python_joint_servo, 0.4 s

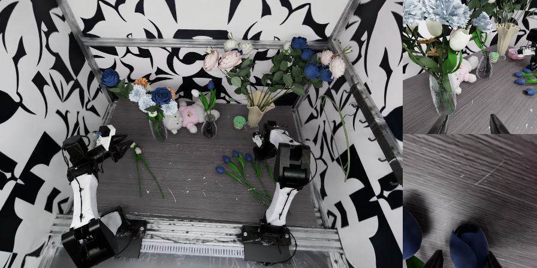R joints -3 114 76 -50 -2 -23, 363 -322 24, 4 2 -100, 33 -94 -1, 38. L joints 29 55 42 -13 68 25, 287 281 277, 72 -67 -18, -67 -74 3, 38. Camera -164 -40 997, 56 3 -83, 5 -100 0
right.servo_j([-0.060, 1.983, 1.326, -0.881, -0.035, -0.405])
right.gripper.move(0.038)
left.servo_j([0.505, 0.956, 0.725, -0.231, 1.183, 0.433])
left.gripper.move(0.038)

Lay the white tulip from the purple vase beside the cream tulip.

right.servo_j([-0.063, 1.949, 1.359, -0.939, -0.038, -0.406])
left.servo_j([0.368, 0.961, 0.705, -0.157, 1.046, 0.398])
